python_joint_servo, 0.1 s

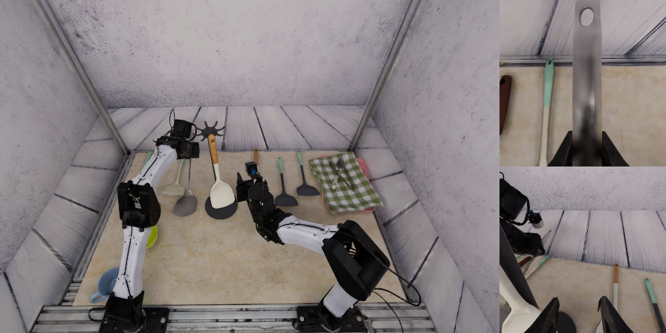R joints 42 92 49 35 24 6, 399 -39 238, 95 28 -9, 28 -96 -4, 35. L joints -12 142 137 -47 -6 -9, 621 200 130, 63 -1 -77, 0 -100 2, 22. Camera -148 -54 891, 67 0 -74, -1 -100 0
right.servo_j([0.736, 1.601, 0.855, 0.608, 0.424, 0.104])
right.gripper.move(0.035)
left.servo_j([-0.201, 2.482, 2.390, -0.823, -0.109, -0.161])
left.gripper.move(0.022)

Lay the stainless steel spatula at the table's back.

right.servo_j([0.817, 1.649, 0.821, 0.866, 0.497, 0.018])
left.servo_j([-0.202, 2.552, 2.344, -0.762, -0.114, -0.158])
left.gripper.move(0.000)
